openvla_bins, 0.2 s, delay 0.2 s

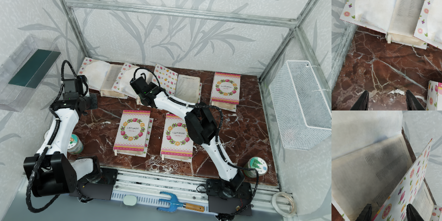R -71 -110 1018, 6 -31 95, 57 -77 -29, 44. L -358 -46 891, -10 -14 98, 99 -9 9, 45. Camera 918, 2 -54 -84

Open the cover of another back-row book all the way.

125 129 131 128 134 122 121 128 128 128 128 128 128 121
